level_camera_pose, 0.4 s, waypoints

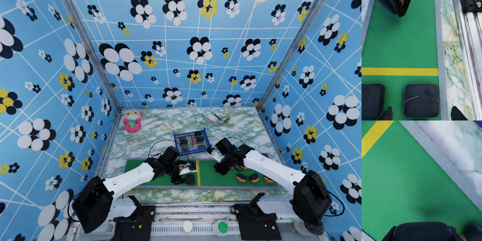R 211 808 322, -16 98 15, 70 1 71, 52. L 30 786 267, 70 71 -2, 0 -3 -100, 63. Camera 893, -1 77 63, 100 1 0
R553702330484598515570501571052 L507697317570571498500497400063

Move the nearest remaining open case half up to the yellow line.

R547705335470595512538500593038
